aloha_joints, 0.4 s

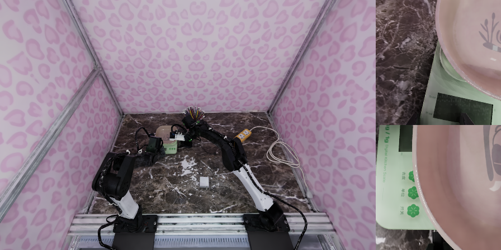R joints 36 154 139 -55 -25 -51, 428 106 25, -2 53 -84, 100 3 0, 9. L joints -14 98 42 4 -10 -24, 385 242 33, 62 3 -78, 21 -97 14, 36. Camera -119 50 885, 64 1 -77, -1 -100 -1
[-0.237, 1.705, 0.730, 0.064, -0.179, -0.426, 0.40, 0.634, 2.694, 2.425, -0.956, -0.436, -0.892, 0.10]

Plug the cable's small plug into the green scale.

[-0.240, 1.702, 0.723, 0.064, -0.150, -0.419, 0.39, 0.633, 2.692, 2.416, -0.946, -0.441, -0.895, 0.00]
